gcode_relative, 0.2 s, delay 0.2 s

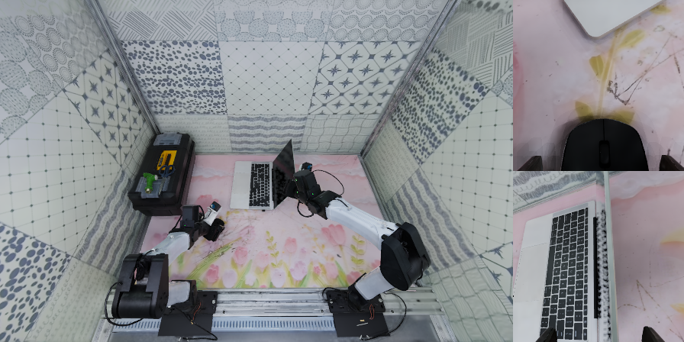R 404 -93 167, 74 21 -64, -7 -92 -38, 59. L 294 240 32, 53 -37 -76, -57 -82 0, 77. Camera -105 61 907, 63 -1 -78, -1 -100 0

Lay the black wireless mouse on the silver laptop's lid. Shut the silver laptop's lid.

T1 G91 G1 X-0.3 Y-0.3 Z0.0 A0.0 B0.0 C0.0 S60.4
T2 G91 G1 X0.4 Y0.2 Z0.7 A0.0 B0.0 C0.0 S76.7
